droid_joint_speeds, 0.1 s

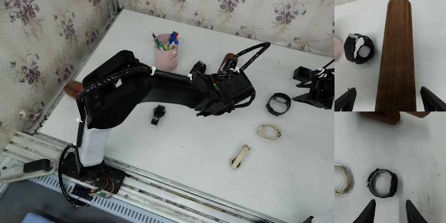R joints -4 112 90 -53 -32 -92, 424 -234 118, 26 53 -81, 96 -2 29, 44. L joints -51 113 76 -23 -38 -32, 373 20 79, 73 11 -68, -4 -98 -20, 93. Camera -100 14 714, 47 17 -87, 33 -94 -1

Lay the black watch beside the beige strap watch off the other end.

[0.00, 0.00, 0.00, 0.00, 0.00, 0.00, 0.53, 0.01, 0.00, -0.02, 0.03, 0.00, 0.01, 0.00]
